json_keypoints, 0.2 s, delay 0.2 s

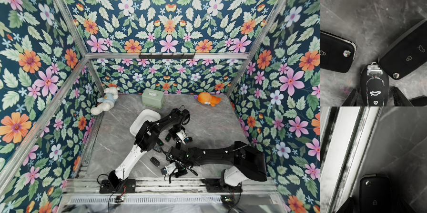R 75 -22 15, -12 30 -95, 94 34 -1, 54. L 304 -61 15, -15 -8 -99, -56 83 2, 48. Camera -122 67 896, 63 -1 -78, -1 -100 0
{"right": {"points": [88.9, -58.2, 128.5, 40.3, -34.4, 15.2, 109.5, -9.3, 14.8]}, "left": {"points": [321.9, -50.9, 133.3, 284.9, -32.4, 15.7, 323.1, -88.7, 14.5]}}

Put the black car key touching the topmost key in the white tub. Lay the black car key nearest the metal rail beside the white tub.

{"right": {"points": [88.9, -57.6, 128.6, 42.8, -32.5, 15.3, 108.0, -9.1, 15.1]}, "left": {"points": [321.8, -51.2, 132.3, 285.8, -34.1, 14.6, 321.8, -87.3, 13.4]}}
